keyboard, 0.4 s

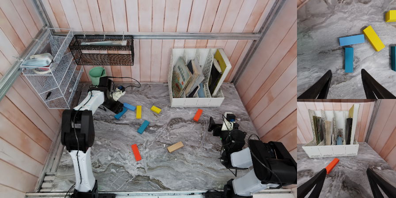R 389 766 485, 6 15 99, 100 0 -6, 90. L -185 807 593, 22 92 33, 82 1 -57, 65. Camera 886, 0 77 63, 100 0 0

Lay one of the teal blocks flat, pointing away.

L> r1 w1 x1
